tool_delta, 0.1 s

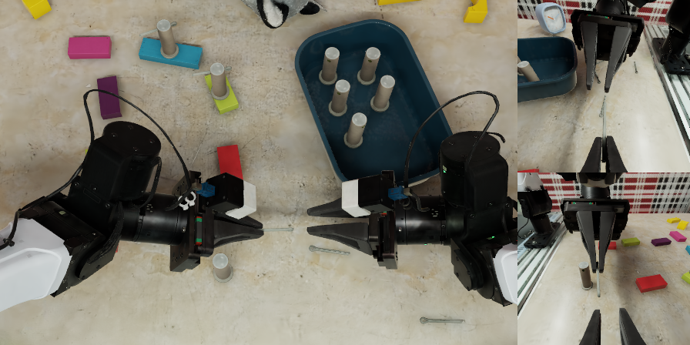R 68 749 226, -97 24 6, 6 -2 100, 15. L -12 749 216, 90 43 1, 3 -4 -100, 3. Camera 853, 0 93 36, 100 0 0

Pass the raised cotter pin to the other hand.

R503489505505504501501 L500501500496501506497
